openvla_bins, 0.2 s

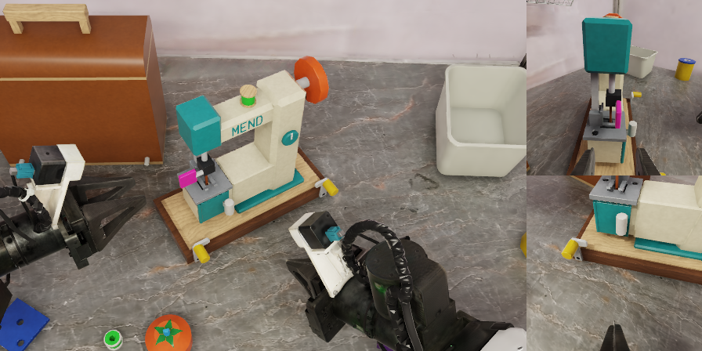R 42 119 652, -66 -24 72, 69 -57 45, 0. L -166 23 625, 84 -39 38, 54 66 -52, 28. Camera 681, 4 -59 -81

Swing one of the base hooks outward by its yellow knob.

127 128 128 128 128 128 0 128 128 128 129 129 129 78
